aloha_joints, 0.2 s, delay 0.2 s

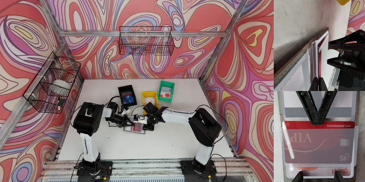R joints 44 107 64 -28 -15 -35, 253 5 22, 6 42 -90, 99 -16 0, 43. L joints -14 113 50 -21 65 -7, 265 87 26, -15 -89 -43, -7 -42 90, 0. Camera -130 61 878, 64 -1 -77, -1 -100 0
[-0.241, 1.969, 0.877, -0.367, 1.134, -0.130, 0.00, 0.775, 1.866, 1.111, -0.484, -0.261, -0.603, 0.47]

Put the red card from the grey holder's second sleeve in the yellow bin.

[-0.208, 1.980, 0.892, -0.424, 1.134, -0.088, 0.00, 0.771, 1.861, 1.083, -0.481, -0.248, -0.597, 0.48]
